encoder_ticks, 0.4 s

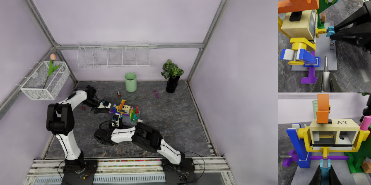R joints 73 132 90 -33 77 75, 287 72 88, 95 -24 -20, -25 -97 -1, 14. L joints -4 112 83 -68 45 105, 333 163 107, -13 -72 -68, -97 25 -7, 10. Camera -117 -55 878, 63 -1 -77, -2 -100 0
2876,3545,3068,1670,2929,2899,14,2003,3321,2997,1275,2565,3246,10

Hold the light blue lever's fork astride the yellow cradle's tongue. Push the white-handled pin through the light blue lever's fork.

2871,3541,3063,1693,2926,2878,0,2003,3321,2997,1275,2565,3246,0
